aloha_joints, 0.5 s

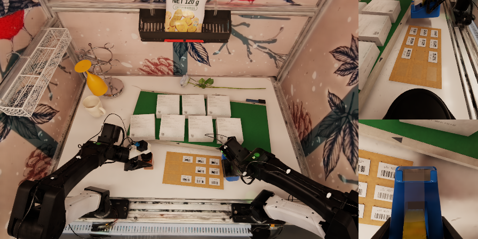R joints 42 58 34 -52 13 32, 162 -208 82, 30 -1 -95, 14 -99 5, 57. L joints -11 64 27 -30 55 62, 173 132 115, 6 -84 -54, -100 -8 2, 43. Camera -128 10 886, 54 1 -84, 3 -100 1
[-0.183, 1.118, 0.467, -0.520, 0.963, 1.079, 0.46, 0.730, 1.012, 0.592, -0.900, 0.221, 0.559, 0.61]

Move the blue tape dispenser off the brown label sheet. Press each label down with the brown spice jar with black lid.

[-0.183, 1.116, 0.467, -0.520, 0.975, 1.081, 0.00, 0.327, 0.896, 0.565, -0.875, -0.104, -0.309, 0.18]
